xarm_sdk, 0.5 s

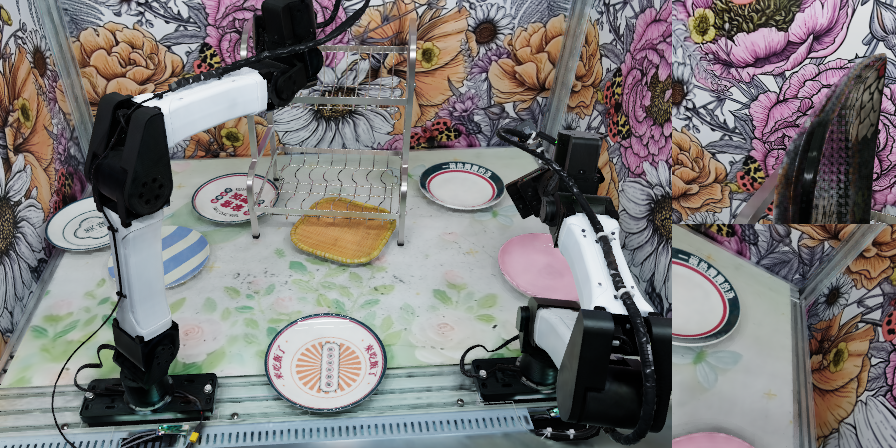R 257 -364 232, 92 -21 -33, 0 -84 54, 93. L 444 96 461, 96 27 10, 28 -96 -4, 9. Camera -556 42 763, 79 -4 -61, -6 -100 -1
right.set_servo_cartesian([256.5, -363.6, 231.9, 121.0, -50.7, 52.0])
right.set_gripper_position(850)
left.set_servo_cartesian([444.3, 96.1, 461.1, -21.5, -83.7, -142.4])
left.set_gripper_position(78)

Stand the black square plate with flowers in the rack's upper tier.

right.set_servo_cartesian([256.5, -363.5, 232.1, 121.1, -50.7, 52.0])
left.set_servo_cartesian([440.2, 98.4, 447.3, -10.1, -83.4, -153.6])
left.set_gripper_position(0)
